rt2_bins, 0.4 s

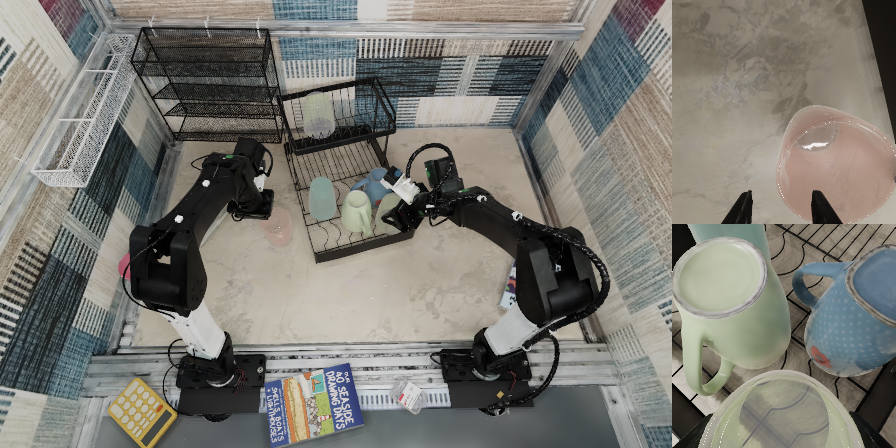R 367 -118 114, 39 57 -72, 82 -58 -2, 73. L 355 228 122, 19 -2 -98, -11 -99 0, 36. Camera -156 28 920, 51 0 -86, -2 -100 -2

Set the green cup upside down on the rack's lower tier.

0 127 128 116 127 129 128 166 128 128 101 128 128 128 156
